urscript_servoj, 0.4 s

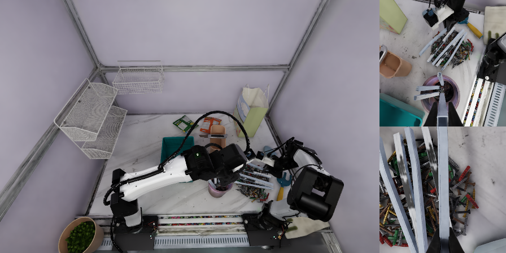R joints -31 82 52 -61 -23 -93, 227 -355 84, 18 36 -92, 88 -47 -1, 9. L joints -76 99 112 -65 -11 -1, 133 -114 305, 31 -54 -79, -93 -35 -13, 9. Camera -127 53 877, 65 -1 -76, -2 -100 0
servoj([-0.5437, 1.4379, 0.9051, -1.0574, -0.3964, -1.6213]) # right
rq_move(229) # right
servoj([-1.3345, 1.7363, 1.9521, -1.1286, -0.1870, -0.0212]) # left
rq_move(229) # left

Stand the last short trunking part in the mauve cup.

servoj([-0.5403, 1.5538, 0.8172, -0.9364, -0.4255, -1.8154]) # right
rq_move(237) # right
servoj([-1.3326, 1.7342, 1.9482, -1.1262, -0.1949, -0.0235]) # left
rq_move(235) # left
